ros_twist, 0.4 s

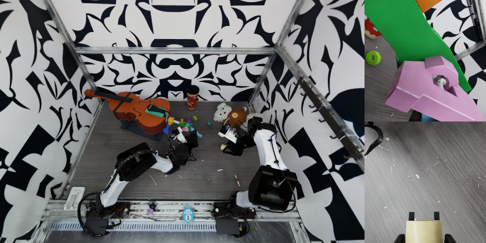R 256 -273 165, 16 52 -84, 85 -51 -15, 33. L 372 -115 140, 92 -39 2, -24 -52 82, 13. Camera -137 -39 897, 61 -1 -79, 0 -100 1

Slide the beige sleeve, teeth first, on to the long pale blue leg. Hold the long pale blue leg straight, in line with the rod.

right_twist: {linear: {x: 0.097, y: 0.046, z: -0.016}, angular: {x: 0.22, y: -0.27, z: 0.16}}
right_gripper: {position: 0.000}
left_twist: {linear: {x: -0.007, y: -0.011, z: 0.019}, angular: {x: -0.38, y: 0.15, z: -0.01}}
left_gripper: {position: 0.000}
